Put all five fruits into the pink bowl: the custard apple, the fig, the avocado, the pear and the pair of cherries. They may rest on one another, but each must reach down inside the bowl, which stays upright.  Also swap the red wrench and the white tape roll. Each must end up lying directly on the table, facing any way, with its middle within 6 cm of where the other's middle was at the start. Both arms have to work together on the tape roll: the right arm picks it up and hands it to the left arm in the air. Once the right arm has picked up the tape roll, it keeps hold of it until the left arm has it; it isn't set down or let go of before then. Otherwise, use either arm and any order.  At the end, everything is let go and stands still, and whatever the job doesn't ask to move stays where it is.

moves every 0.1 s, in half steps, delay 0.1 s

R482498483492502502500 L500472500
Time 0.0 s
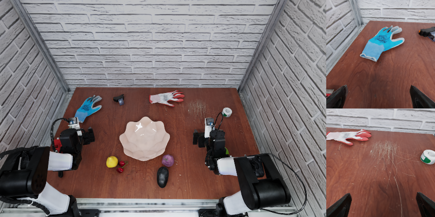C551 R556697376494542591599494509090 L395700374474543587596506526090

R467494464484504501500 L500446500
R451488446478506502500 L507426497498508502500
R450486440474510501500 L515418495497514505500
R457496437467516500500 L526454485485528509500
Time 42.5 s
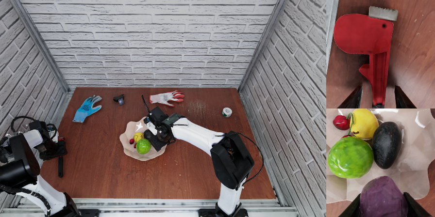C551 R497697356479595522571499571053 L373717346494598517594500534046

R497514505 L497500507502500502460
R495504505 L499498504502500502475
R496502503 L497498505502500502484
R498504500 L496498503502500502484
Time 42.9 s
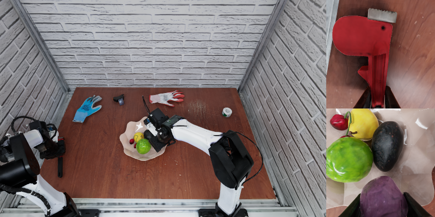C551 R497699356478595523570499571053 L373717346494598518594500534017

L497498505502500502484
R500504500 L499498504
R502504500 L499498504
R502502500500500500514 L498498502
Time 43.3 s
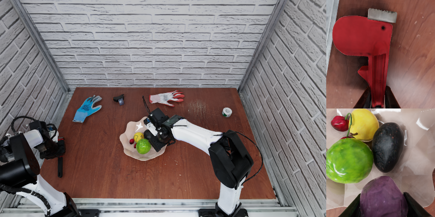C551 R496699357477595522570500571053 L373717346494598518594500534017

R500502498500500500512 L496498503
R500500498500500500510 L498500502
L498500502
hold
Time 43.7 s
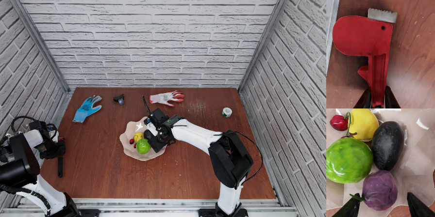C551 R496700357477595522570500571064 L373717346494598518594500534017

hold
L498480502
L498460502
R500472500 L506428501502502500490
R502444500 L514398497500504500490
R518420509500504500500 L535396493504516501490
R530402521504510501500 L555406491507528503490
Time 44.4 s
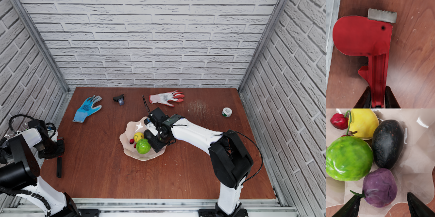C551 R497698356478595521570500571064 L374712345495599515594500534017

R532422516504510501500 L551436490506526501490
R550438519504516501500 L563458480502532498490
R561450523504520499500 L574472472499534496490
R576464534504522499500 L587468467499540496490
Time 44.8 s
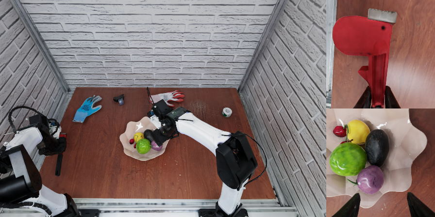C551 R501690360479595523574500567064 L381705344494598518598502522017

R581472541504524501500 L594460472504544497490
R579480542506522501500 L591458474506542497490
R578488536506520501500 L590462472506542497490
R576494536506520501500 L592466470503542495490
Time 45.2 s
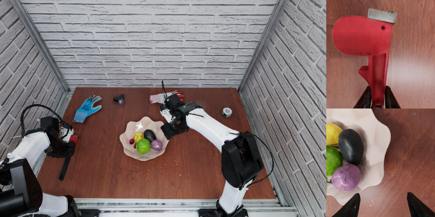C551 R514689367482595525583500557064 L394702340497598518600502501017

R575492541509520502500 L594466468503542493490
R574490545511520502505 L591466466503540493490
R571490543511520502505 L591466466501540494490
R569490544511518502500 L591468464501538494490
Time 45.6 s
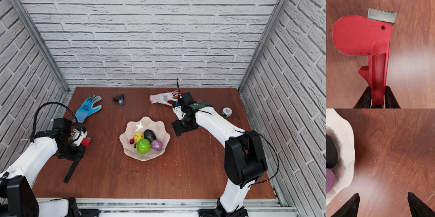C551 R527691372486595528589499546068 L408699336501598519598503479017

R569494544509518502500 L591470464501538494490
R572498545509520502500 L589470463501536494490
R572504545507520503500 L586470461499536494490
R570510546504520501500 L584468461499532494490
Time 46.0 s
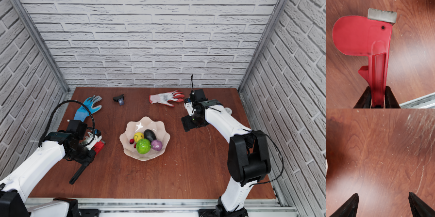C551 R539691379489594532594499534069 L422697332506598518590502456017

R570514546502518502500 L585468463499530494490
R568512548504518501500 L583462468501528494490
R569502554508518500500 L583458474505528493490
R569494560511520502505 L580458481505530493490
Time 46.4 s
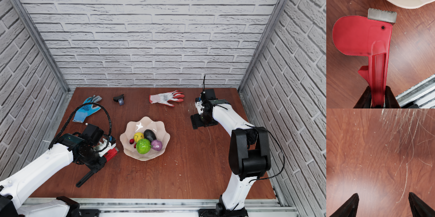C551 R552696384493595532597499523069 L436696325509599513578501438017

R569492562511520502505 L578462483505532493490
R571494560511520502500 L580470481503530495490
R570496558508520500500 L584474480503528495490
R572498557508522500500 L588474479503528495490
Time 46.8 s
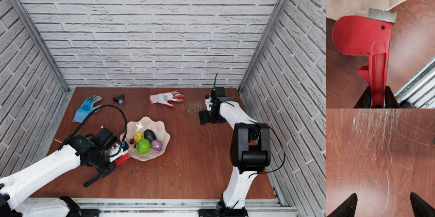C551 R564698391497594534599499512073 L448695321512599511564500423017

R572498559508522500500 L593472484505526493490
R574498557508524500500 L591474489506530491490
R576498555508524500500 L588478491506534489490
R578498554508526500500 L584494490504532489490
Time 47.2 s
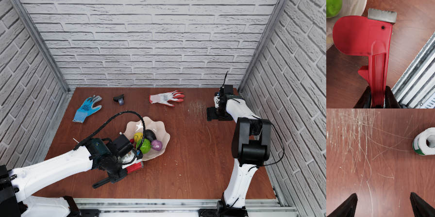C551 R575700398500594535600499501073 L461695316513599507548500412017

R578500554508526500500 L585506488504534491490
R578500554508526500500 L587514487504536489490
R571500550506524499500 L584512490504534489490
R556498538506520499500 L571500497506528487490
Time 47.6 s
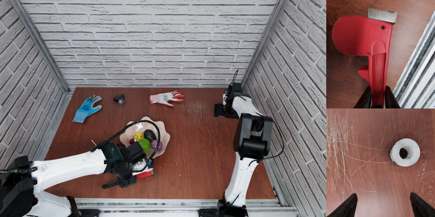C551 R587702405504593537599500489073 L470701312512599504533500405017

R544500530504516499505 L565494500505524485490
R535506524502514500505 L559488499503520485490
R534506526502514500500 L557488499502518487490
R531508523502512498500 L553486498502518487490
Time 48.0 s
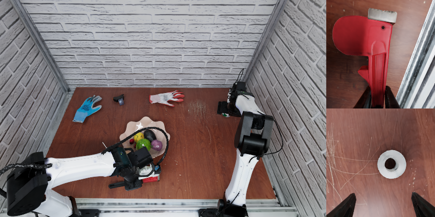C551 R593704409506592538599501483077 L476705311514599504522501403017

R526504517502512498500 L546482497502514487490
R521502514502510498500 L540480498500512488490
R519502517502508498500 L538480497500512488490
R519504517504506497500 L538480497500512490490
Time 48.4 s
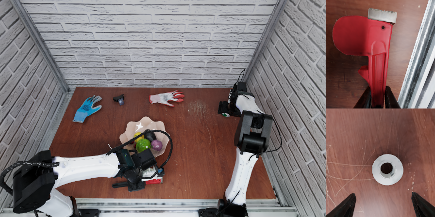C551 R595706411506592538598501481077 L479707311514599504517501401017

R519508517502506498500 L540480494500512488490
R519506515504506497500 L538480495498510488490
R517502515504506497500 L534476498498508488490
R515494515504506497500 L531474500498506490490
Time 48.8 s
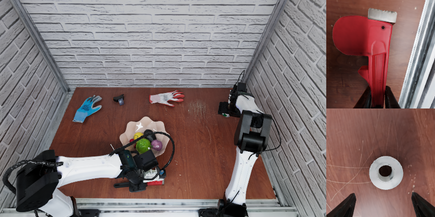C551 R596708411506593537598501480077 L481708310515599503514501401017

R513492514504506497500 L531472500498506490490
R513492514504506497500 L528472499498504490490
R514492510504506497500 L526474497498504490490
R512492510504506497500 L520478496498504492490
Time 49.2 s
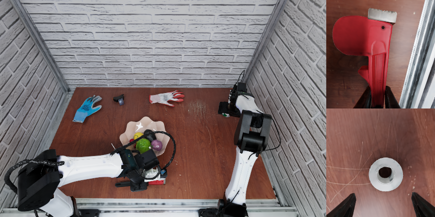C551 R596708412506593537598501480077 L483707311516599503513501401017

R512494510504504497500 L511486494497504494490
R509496506 L503492495
R507498505 L499494496
L498496498
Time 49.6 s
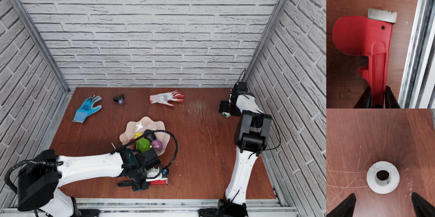C551 R597707413508592538598501478077 L485706310519598502511500401017

L498496502
L500494502
L500494502
L501496504
L501496504
L500496502
L502496502
hold
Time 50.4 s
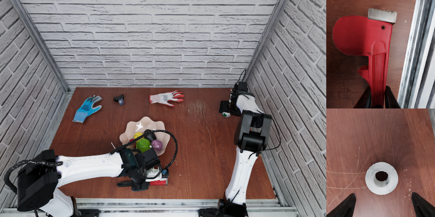C551 R598707413508592539597501478077 L484706310519598501510499401017

hold
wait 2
R501514514 L500522502
R502526530 L500546502
R502544534 L500560502
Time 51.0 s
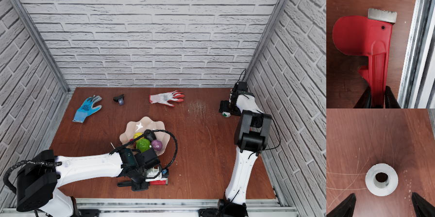C551 R598708415508592539598501478077 L485705310520598502510500401017

R501554526 L495572497
R499548515 L491570496497500507490
R499534515 L491562498
R498512513 L493546497
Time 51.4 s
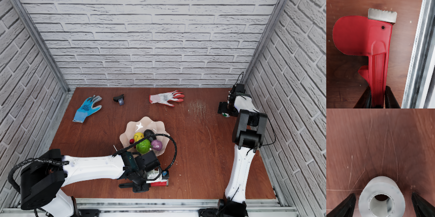C551 R599716419508592538598501478077 L485711310521598502510500401017

R498504509 L493538497
R496504503 L491534496
R494504501 L487534494497500507490
R494504499 L484534493498500509526
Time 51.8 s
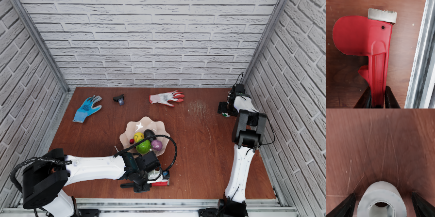C551 R599717420508592539598500478077 L487712311523597503510501401017

R496504499 L482534493498500509526
R496504499 L482530493498500509521
R496504499 L476530490496498511500
R498504498 L476524490496500511500
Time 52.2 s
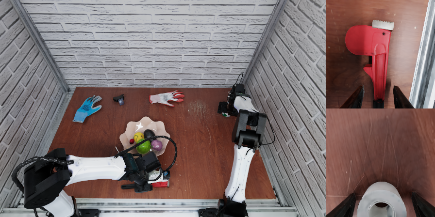C551 R599717420508592539598500478077 L487714311524597504510501401042

R500504498 L485512495498500509500
R500504498498500500460 L491504498
R498504498498500500460 L493502497
R498504498498500500472 L494500499
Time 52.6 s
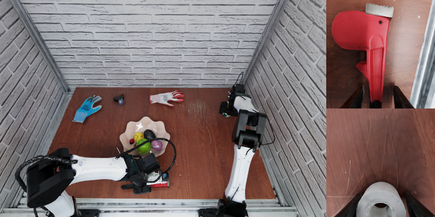C551 R600717420509592539597500478056 L485716310521598502510500401042

R498502498498500500480 L494500501
R498502498498500500480
R497502496498500500480
R497504496 L500470502
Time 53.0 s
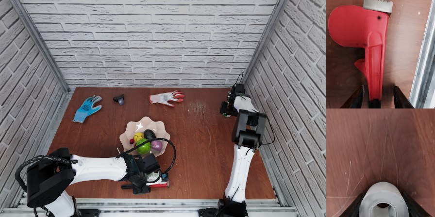C551 R600717420509592539597500477052 L485717310520598502510500401042

R497504496 L501440504
R495480485 L502420512503498483500
R491458473 L501408518508496468500
R478440459499498504490 L492412522510496455509
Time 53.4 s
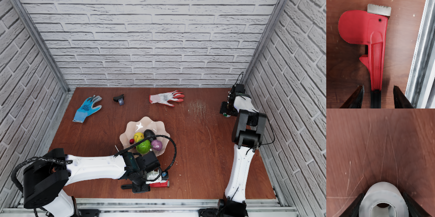C551 R600717420509592539597500477052 L484711311521598503511500401042

R465420446498498509490 L487426519509498449509
R448410443501496518490 L493436518508500446510
R436406453507494525490 L504434522511500441506
R424414453510492531490 L513426524512502437508
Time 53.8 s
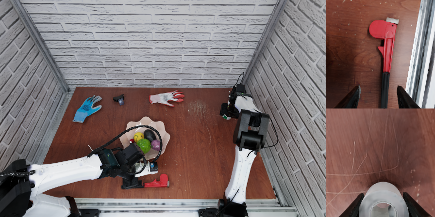C551 R596712412505594535597503477052 L479701314540591509517502401054

R418428453508490533490 L515422524514502434505
R413436449507490535490 L515418526516504434508
R411436452507490535490 L515416524518504433506
R411434452509490537490 L515412524517506431508
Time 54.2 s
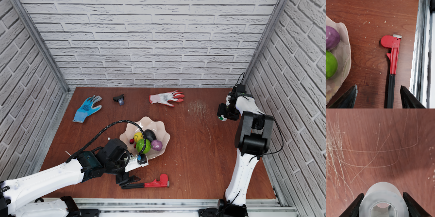C551 R586706405491593534596517480052 L476693319561577516522502403064

R413430451509490537490 L512408522519506431505
R413430451509490537490 L512406522521508431508
R413430451509490537490 L512402520521508431505
R411434448509490537490 L510398520521506431508
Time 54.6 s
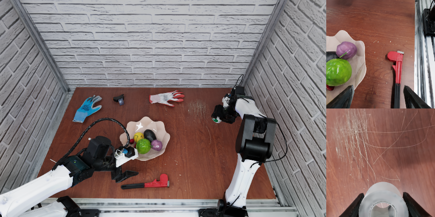C551 R575701397475591534593532482052 L475685323579557522526501404073

R410436446507490537490 L506394519521506431506
R411436448508490539490 L503392518523506430508
R413434449509490539490 L501388518525506430505
R413434448509490539490 L501390514526506434507
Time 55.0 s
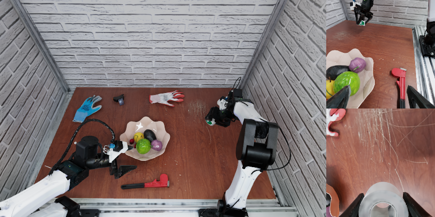C551 R564697390460586533587547485052 L473677328591532528530498405082

R413434448509490539490 L498392513527506438505
R413432451511490539490 L497402507525506448500
R414432453512492540490 L496408501524506457500
R415434451512492540490 L497422493523506469500
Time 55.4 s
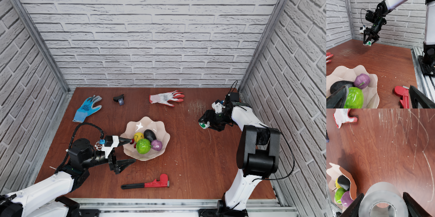C551 R552692381446578530579560486052 L473669332595508531531495405088

R415432451512492540490 L498440488520506478500
R416432453514490540490 L497458486515506485500
R418432453514490540490 L498472488512504490500
R418432453514490540490 L498478488509504492500
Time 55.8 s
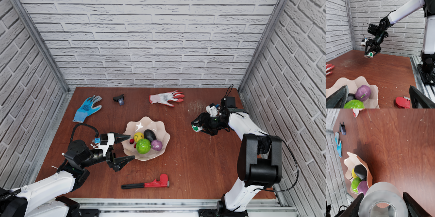C551 R541688374433568529568572487052 L473663332595498530530497405088

R419432450512490540490 L498482490509504494500
R419432450512490542490 L498484492507502497500
R421432450512490542490 L499488494506502497500
R421432450512490542490 L497494496
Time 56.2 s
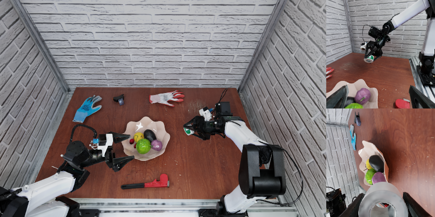C551 R529683366422557527556582489052 L473661332596495529529499404088

R422430452514490542490 L498496498
R424428452514490542490
R426426453514492542490
R426424453516492542490
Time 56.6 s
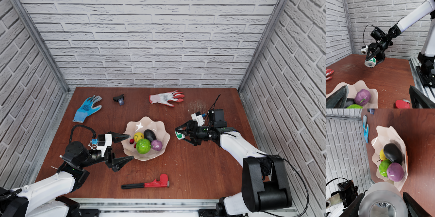C551 R518679358413543524542590489052 L472660331596494528528500404088

R428424453516492542490
R428422455516490542490
R430418454518492543490
R432416454518492543490
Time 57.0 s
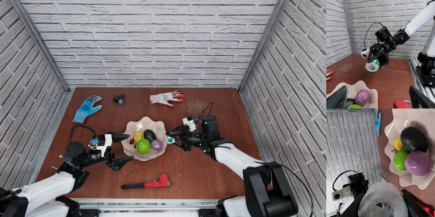C551 R506676350407529521527595488052 L472660331596494528528500404088

R434416452520494543490
R441414458520498543490
R449420465520500539490
R462432473517502533490
